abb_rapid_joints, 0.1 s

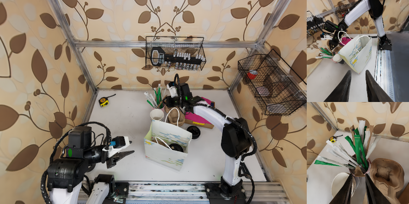R joints 29 113 93 -20 -13 14, 469 -5 186, 55 56 -62, 47 -82 -32, 26. L joints -4 37 71 -80 53 53, 98 164 344, 37 -83 -43, -93 -32 -19, 30. Camera -120 68 893, 63 1 -77, 1 -100 0
T_ROB_R: MoveAbsJ [28.7,113.3,93.3,-19.5,-12.8,13.8], vmax, fine, tool0;
T_ROB_R: g_MoveTo 26.0;
T_ROB_L: MoveAbsJ [-3.8,37.5,70.6,-79.7,53.2,52.6], vmax, fine, tool0;
T_ROB_L: g_MoveTo 29.6;

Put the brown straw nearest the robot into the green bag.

T_ROB_R: MoveAbsJ [29.0,114.9,95.4,-18.6,-11.5,14.2], vmax, fine, tool0;
T_ROB_R: g_MoveTo 20.4;
T_ROB_L: g_MoveTo 29.8;
